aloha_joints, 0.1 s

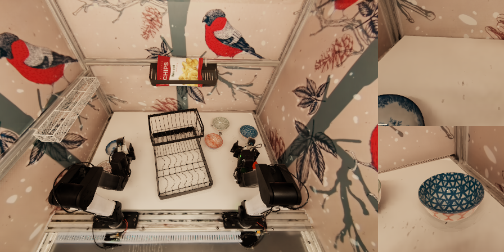R joints -1 87 13 62 20 8, 358 -366 114, 91 -35 -20, -37 -93 -7, 93. L joints -6 85 10 64 -19 -1, 352 323 113, 95 23 -20, 23 -97 -6, 47. Camera -139 -32 861, 65 -1 -76, 0 -100 1
[-0.097, 1.490, 0.174, 1.123, -0.329, -0.014, 0.51, -0.021, 1.516, 0.224, 1.084, 0.345, 0.144, 1.00]

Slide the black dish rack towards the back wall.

[-0.217, 1.251, 0.221, 0.691, -0.439, -0.121, 0.43, -0.021, 1.516, 0.224, 1.084, 0.345, 0.144, 1.00]
